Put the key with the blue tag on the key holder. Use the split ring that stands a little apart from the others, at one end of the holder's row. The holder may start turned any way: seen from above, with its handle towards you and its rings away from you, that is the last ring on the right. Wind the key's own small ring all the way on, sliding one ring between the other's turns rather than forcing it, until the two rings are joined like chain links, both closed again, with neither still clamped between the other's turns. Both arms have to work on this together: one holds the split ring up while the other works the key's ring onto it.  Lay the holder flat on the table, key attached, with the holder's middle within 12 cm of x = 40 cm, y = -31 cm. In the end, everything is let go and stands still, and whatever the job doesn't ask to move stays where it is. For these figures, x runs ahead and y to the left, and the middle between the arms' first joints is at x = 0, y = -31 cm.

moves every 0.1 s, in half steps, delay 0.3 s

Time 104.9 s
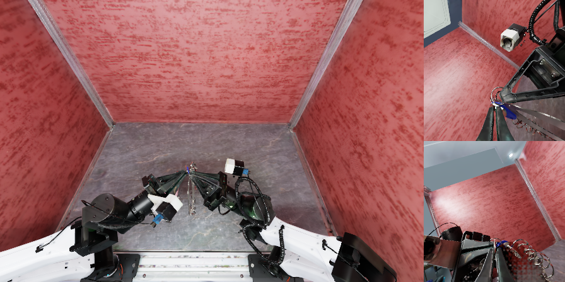C550 R488606311418452532512540591002 L484606310576485564549577460002

R498508504
R498508504
R498506504
R498506504
R497506502
R497506502
R497506502
R497506502
R497506502
R497506502
R498506504
R499500496499494498500 L502492492507508495500
R500492490498490501500 L503484486513516494500
R500486483499484503500 L505476479519524492500
R503476476501480504500 L507466471524530489500
R503470469503478505500 L509462467525532487500
R505468465506476505500 L510460462527534486500
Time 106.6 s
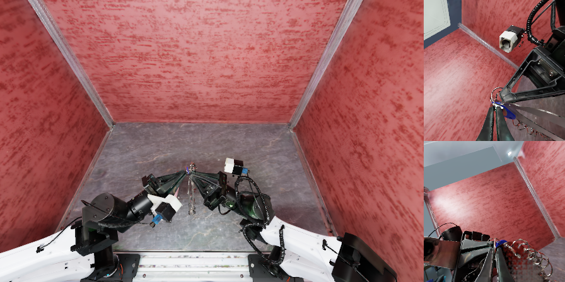C550 R487607311418454533512543590002 L484606310578483560548578460002

R506468462506474505500 L512460460527536486500
R507470464503474505500 L513462462526536489500
R506472462503474505500 L514462461526536489500
R504472461503474505500 L515462458526536489500
R504472461503472505500 L514462457526536489500
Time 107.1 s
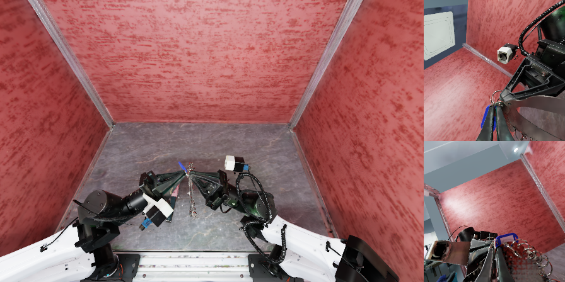C550 R488602308416451524501543590002 L484602307585472544546581463002

R502474460502472503500 L512464458525536490500
R502474460504472502500 L512464458523536491500
R502476460502472503500 L514464457523538491500
R502476460501470502500 L515462458523538494500
R503476462501472502500 L517462457521540495500
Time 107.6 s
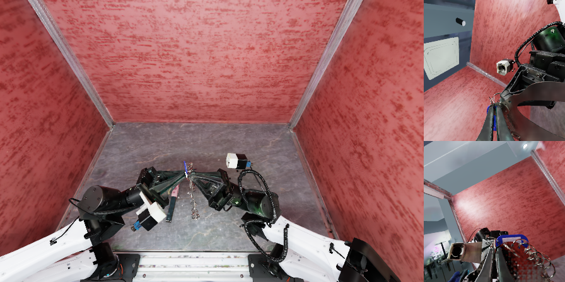C550 R488597304416448514489542590002 L485597303589462525545583467002

R500486468500476500500 L514470464516530499500
R499496477501482497500 L511482473509522499500
R495506486499488496500 L509492482504514502500
R495508493497492495500 L509494492499510503500
R496508498497494495500 L508494494498508501500
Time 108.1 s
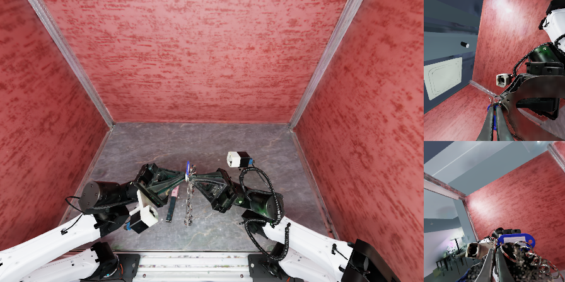C550 R489592299417445503477539589002 L486592298590456506543585471002

R494508499497496495500 L509494496497506502500
R496508501497498495500 L509496499
R494510502497498495500 L506498498
R494512502497498495500 L506500501
R493514505497498495500 L506502501
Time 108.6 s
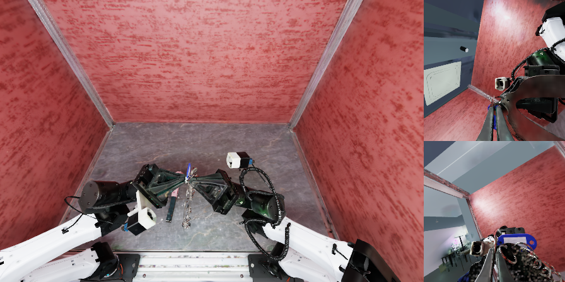C550 R490591298417444500475538589002 L486591297590456502542586470002

R493512505497500495500 L504502502
R495512506 L504502502
R495512506 L504502502
R495512506 L504502502
R493512507497500495500 L501502502
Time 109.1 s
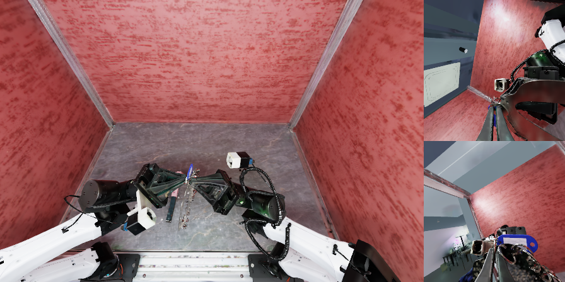C550 R490591297417445499474538589002 L486591296590457501541586469002

R493514507497500495500 L502504503
R493514507497502495500 L502504503
R494506502495496496500 L502496496503504498500
R494500495495492496500 L503490491508510497500
R495494489496488498500 L503482483511514495500
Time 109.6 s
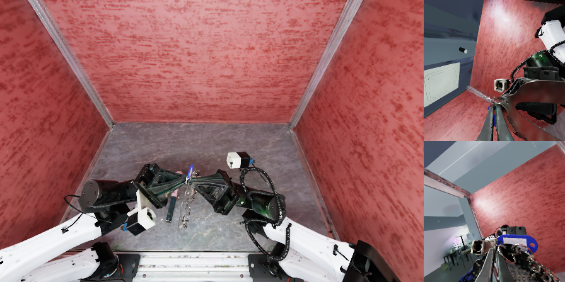C550 R490591297417445499473538588002 L486591296590457501541586469002

R493490486496484498500 L504480478515518494500
R491492484495482496500 L502480474517518493500
R493490483495480496500 L501482473517520493500
R494492480493480497500 L501484473518520495500
R493492483492480496500 L501484473517520496500
R492498488492484496500 L498490480513514498500
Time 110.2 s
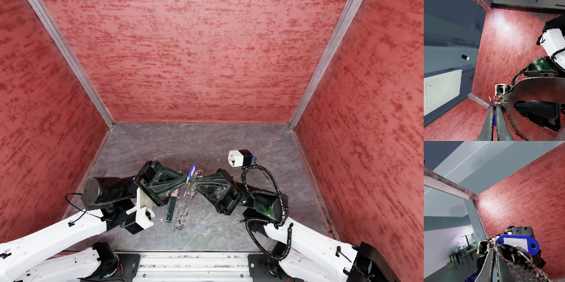C550 R491586294419442493466537587002 L488586294588453490543586471002

R491506497494490495500 L495496486509508499500
R489512502492494496500 L497502492504504499500
R490512507492498496500 L498502497
R491510511492500496500
R491510511493500497500
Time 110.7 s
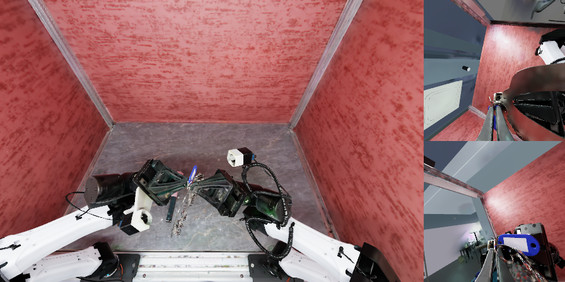C550 R491584291419443485459537583002 L488584290586453479542587473002

R491510511493502497500
R491510511493502497500
R491510511493502497500
R492510513493502497500
R492508510493500497500 L498498497502502499500
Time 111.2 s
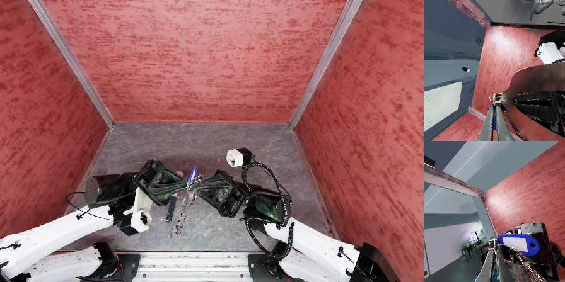C550 R491584290419443485458537583002 L488584290585453478541587473002

R491504508492498498500 L500494493503504498500
R492500506492496498500 L501490487506506498500
R492498503492496498500 L501486484508506497500
R493498500493494497500 L502484482508508497500
R493500500493494497500 L502486479507508495500
R492502503492494496500 L504490481505508497500
R492506506491496497500 L503492483503506498500
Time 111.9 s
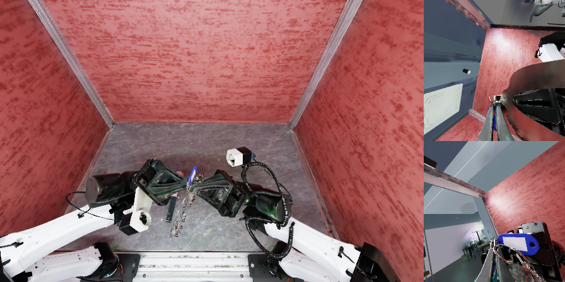C550 R491583290420443484457537582002 L488583289585452476542587474002

R491508508491498497500 L503494486
R491508511491500497500 L502496489
R491510511492500496500 L502496489
R492510513493500497500 L503496491
R492510513493500497500 L503496491
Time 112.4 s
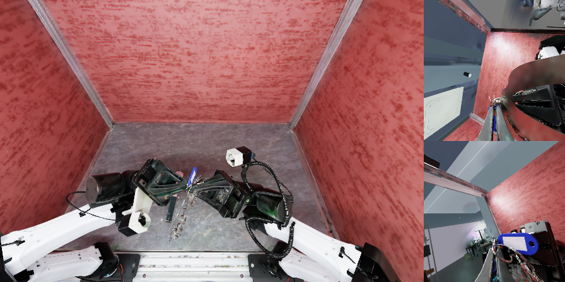C550 R491582289420443481454537581002 L488582288583452473543587475002

R491510511493500497500 L503496491
R491508511493502497500 L503496493
R491508511493502497500 L502498496
R492508513493502497500 L502498496
R492508513493504497500 L502498496
